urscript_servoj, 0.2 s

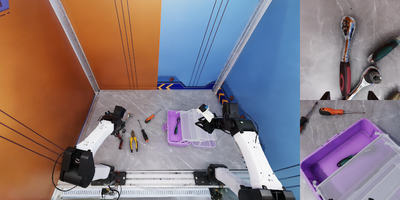R joints -3 60 63 -61 -33 -39, 248 -229 245, 49 51 -71, 72 -70 -1, 35. L joints -13 77 53 -50 -17 -48, 280 293 111, 33 24 -91, 62 -79 2, 38. Camera -126 57 880, 65 0 -76, 0 -100 0
servoj([-0.0562, 1.0435, 1.1017, -1.0618, -0.5706, -0.6806]) # right
rq_move(160) # right
servoj([-0.2325, 1.3413, 0.9311, -0.8657, -0.3034, -0.8436]) # left
rq_move(152) # left

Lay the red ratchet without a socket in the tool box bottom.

rq_move(158) # right
servoj([-0.2334, 1.3390, 0.9130, -0.8660, -0.3201, -0.8458]) # left
rq_move(151) # left
